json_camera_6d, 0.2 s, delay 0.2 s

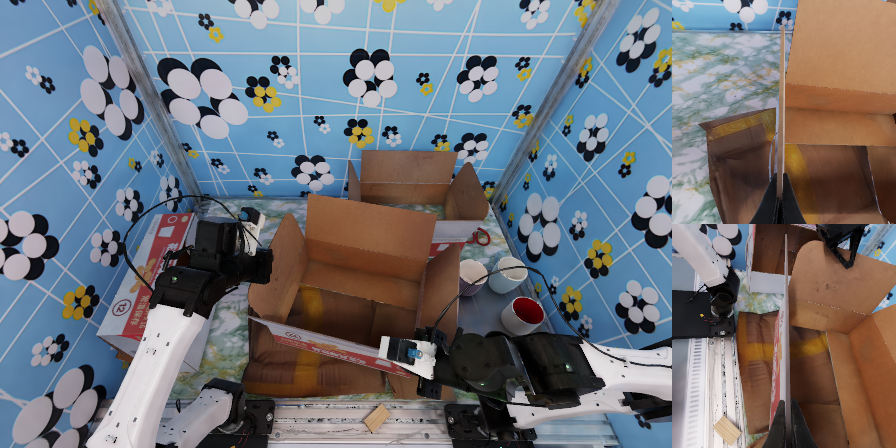R 92 227 550, -77 6 63, 24 -89 39, 1. L -151 78 700, 35 -6 93, 94 6 -35, 2. Camera 886, 1 -64 -76
{"right": {"position": [0.092, 0.227, 0.550], "rotation": [-0.587, -0.451, -0.672, 0.242, -0.890, 0.386], "gripper": 0.001}, "left": {"position": [-0.151, 0.078, 0.700], "rotation": [0.030, -0.997, -0.078, 0.936, 0.055, -0.348], "gripper": 0.002}}

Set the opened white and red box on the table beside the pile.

{"right": {"position": [0.095, 0.223, 0.549], "rotation": [-0.583, -0.457, -0.672, 0.260, -0.888, 0.378], "gripper": 0.000}, "left": {"position": [-0.149, 0.069, 0.691], "rotation": [0.018, -0.994, -0.105, 0.932, 0.055, -0.359], "gripper": 0.000}}
